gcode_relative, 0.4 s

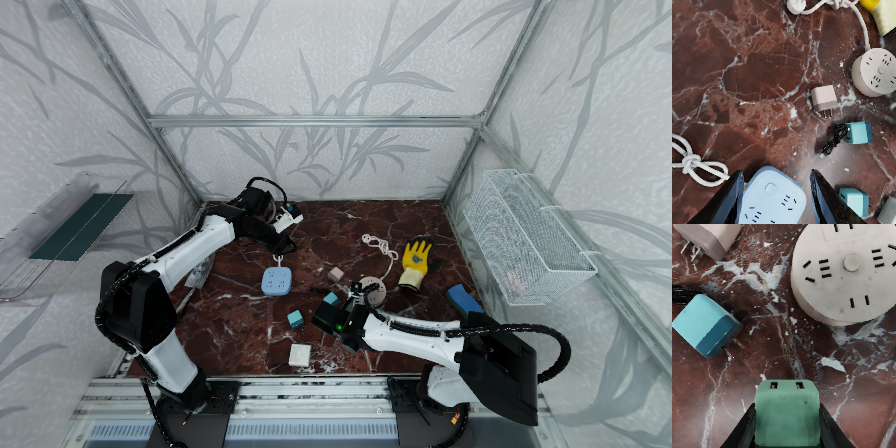R 183 -110 57, 45 -7 -89, -14 -99 1, 40. L 389 87 165, 22 -51 -83, -79 -59 15, 49. Camera -48 -58 797, 64 0 -77, 0 -100 0

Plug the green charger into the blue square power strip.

T1 G91 G1 X18.3 Y16.9 Z23.0 A-4.8 B-11.7 C10.6 S0.0
T2 G91 G1 X-17.2 Y-17.7 Z12.8 A-1.8 B3.2 C-5.2 S48.6
